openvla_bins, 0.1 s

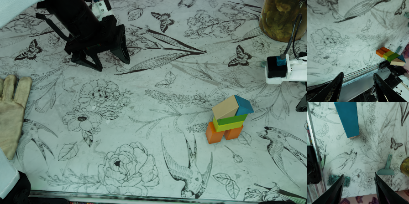R 294 -17 625, -21 40 89, 5 -90 42, 64. L -88 -85 663, 42 56 72, 91 -19 -38, 67. Camera 689, 0 -53 -85

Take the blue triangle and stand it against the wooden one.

128 128 128 128 127 128 171 128 128 128 128 128 128 179
